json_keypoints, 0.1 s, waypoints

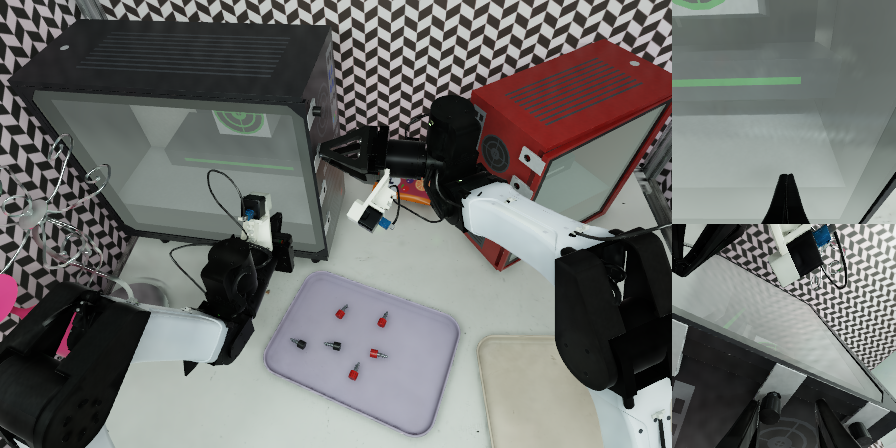R 491 65 287, 13 99 2, -50 4 87, 39. L 470 169 151, 98 -16 -12, -16 -99 0, 0. Camera 2 -2 725, 62 9 -78, 5 -100 -8
{"right": {"points": [475.2, -53.9, 284.4, 505.1, 63.8, 261.6, 475.9, 66.4, 312.8]}, "left": {"points": [352.1, 188.5, 166.2, 468.1, 159.5, 151.4, 471.3, 179.3, 151.4]}}

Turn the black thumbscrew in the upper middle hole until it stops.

{"right": {"points": [477.8, -59.0, 279.3, 510.1, 57.7, 255.3, 482.4, 61.4, 305.9]}, "left": {"points": [352.0, 188.2, 165.8, 468.1, 159.5, 151.4, 471.2, 179.3, 151.4]}}
